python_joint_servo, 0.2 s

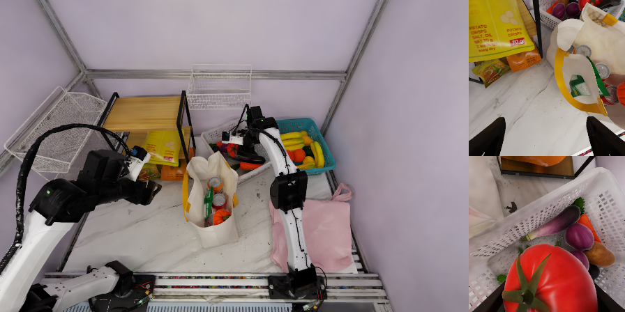R joints 14 138 143 -70 -23 -72, 514 -94 162, 26 48 -84, 96 -4 27, 72. L joints -28 63 86 -72 -3 -4, 235 192 319, 61 -25 -75, -39 -92 -1, 79. Camera -108 -78 883, 63 0 -78, 0 -100 1
right.servo_j([0.249, 2.409, 2.499, -1.229, -0.410, -1.256])
right.gripper.move(0.072)
left.servo_j([-0.493, 1.094, 1.506, -1.259, -0.060, -0.065])
left.gripper.move(0.079)

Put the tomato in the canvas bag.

right.servo_j([0.229, 2.190, 2.437, -1.277, -0.295, -1.020])
right.gripper.move(0.067)
left.gripper.move(0.080)
